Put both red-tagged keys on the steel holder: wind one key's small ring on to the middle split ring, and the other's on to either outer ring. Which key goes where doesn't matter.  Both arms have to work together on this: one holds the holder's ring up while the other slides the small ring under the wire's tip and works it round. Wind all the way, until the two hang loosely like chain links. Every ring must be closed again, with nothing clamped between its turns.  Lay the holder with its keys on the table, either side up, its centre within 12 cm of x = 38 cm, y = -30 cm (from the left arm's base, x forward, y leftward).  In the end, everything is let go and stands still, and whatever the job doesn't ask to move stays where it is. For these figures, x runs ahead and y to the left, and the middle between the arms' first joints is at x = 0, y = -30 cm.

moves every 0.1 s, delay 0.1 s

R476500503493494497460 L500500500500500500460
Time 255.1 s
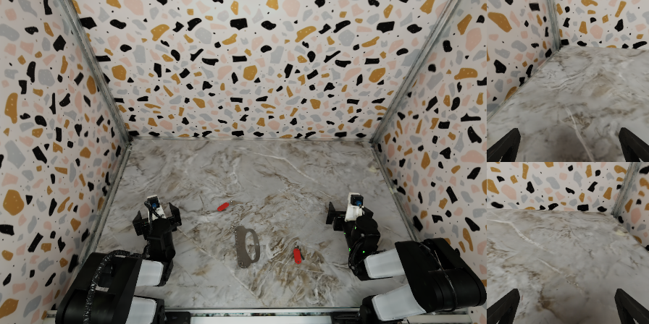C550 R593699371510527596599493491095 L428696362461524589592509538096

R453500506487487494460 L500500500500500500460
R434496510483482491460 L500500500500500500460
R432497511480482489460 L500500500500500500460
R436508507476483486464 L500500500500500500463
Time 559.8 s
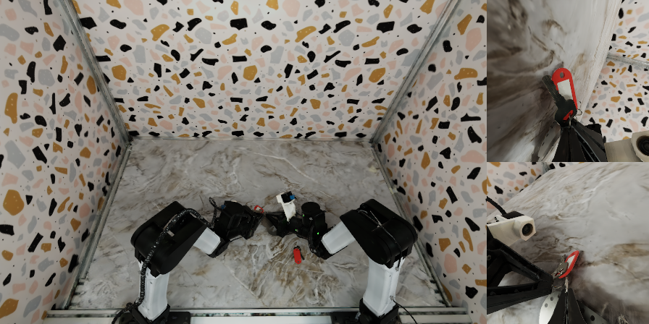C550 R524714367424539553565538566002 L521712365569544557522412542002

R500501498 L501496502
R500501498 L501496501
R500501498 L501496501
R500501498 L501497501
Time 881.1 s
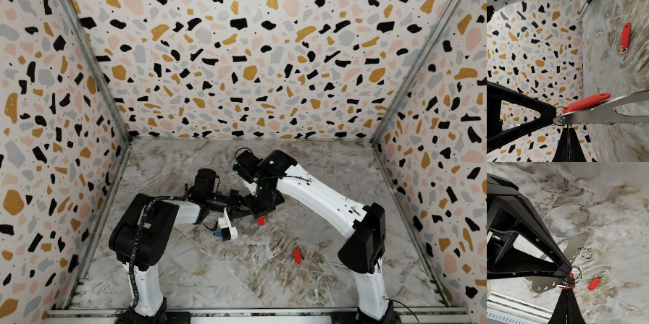C550 R517682351498600508589498546002 L515684353598509483492600505002

hold
hold
hold
hold
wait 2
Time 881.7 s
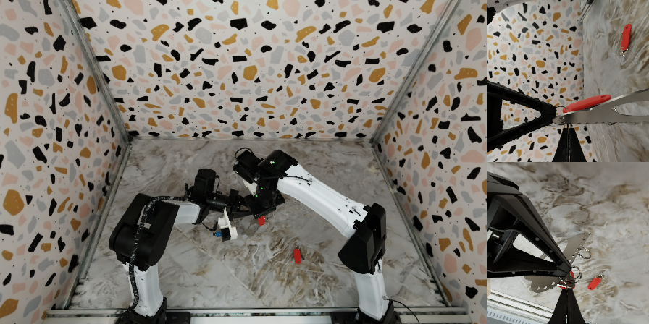C550 R517682350498600508589498546002 L515684353598509482492600505002

hold
hold
hold
hold
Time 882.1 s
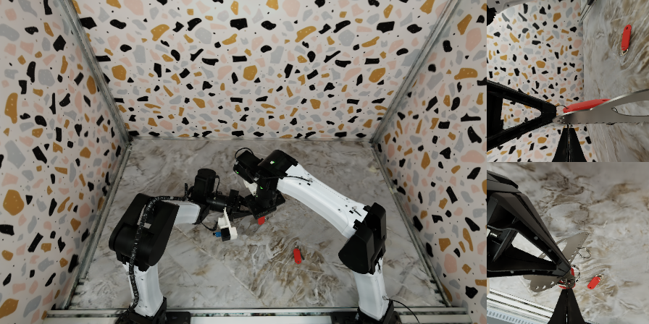C550 R517682350498600508589498546002 L515684353598509482492600505002

hold
hold
hold
hold
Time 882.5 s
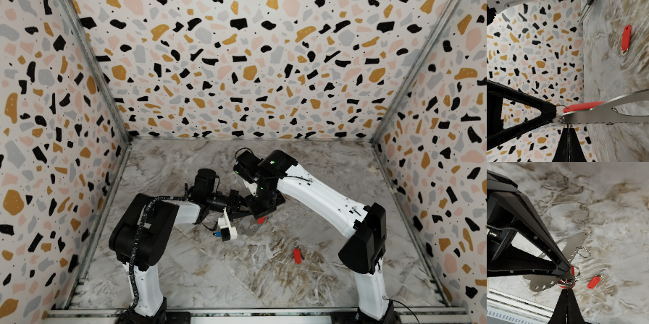C550 R517682350498600508589498546002 L515684353598509482492600504002

hold
R499501501
hold
R499502501 L500502500
R499503502 L500503500
R499504501 L500504500
R499505501 L500505500
R499506501 L500506500
R499506501 L500506500
R499505501 L500506501
R499504501 L500505501
R499504501 L500504501
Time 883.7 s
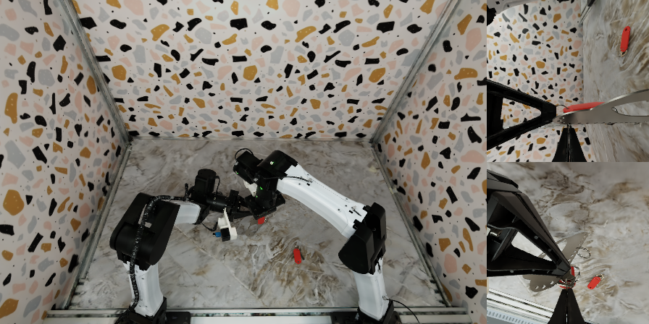C550 R517683350499600508589498546002 L515685353598509481492600504002

R499503501 L500503500
L500502500
hold
hold
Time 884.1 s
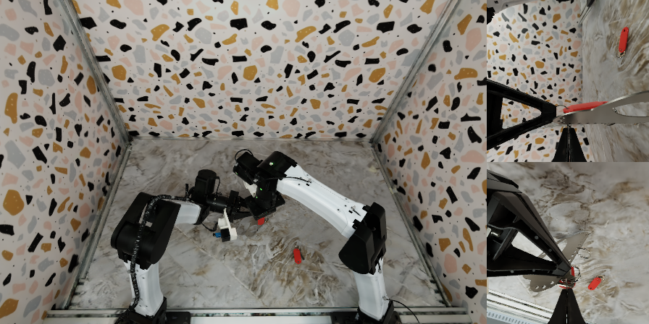C550 R517683350498600507589498546002 L515686353598509481492600503002

hold
hold
hold
hold
